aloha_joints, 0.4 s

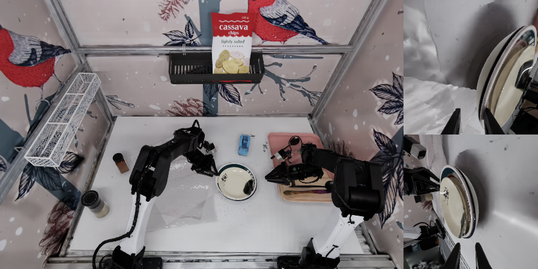R joints -10 108 63 -52 -55 -9, 315 -220 78, 8 82 -56, -3 -56 -83, 20. L joints -25 134 101 -55 43 -6, 361 10 40, -25 -63 -74, -24 -70 67, 29. Camera -120 63 887, 64 0 -77, -1 -100 0
[-0.437, 2.335, 1.769, -0.955, 0.745, -0.103, 0.32, -0.173, 1.883, 1.101, -0.902, -0.963, -0.165, 0.21]

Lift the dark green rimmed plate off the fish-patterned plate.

[-0.436, 2.347, 1.750, -0.921, 0.741, -0.108, 0.31, -0.173, 1.883, 1.101, -0.904, -0.963, -0.168, 0.20]
